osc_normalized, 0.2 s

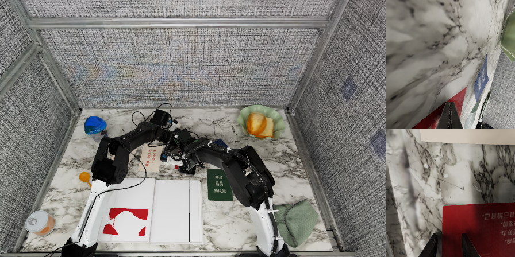R 374 -11 17, 22 26 -94, 97 -13 19, 30. L 502 -23 12, 7 -79 -61, 5 -61 79, 0. Camera -124 -53 888, 64 0 -77, 0 -100 0

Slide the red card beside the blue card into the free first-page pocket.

[0.012, -0.004, 0.005, 0.003, 0.002, 0.000, 0.35, -0.001, 0.000, 0.004, 0.000, 0.000, 0.000, 1.00]
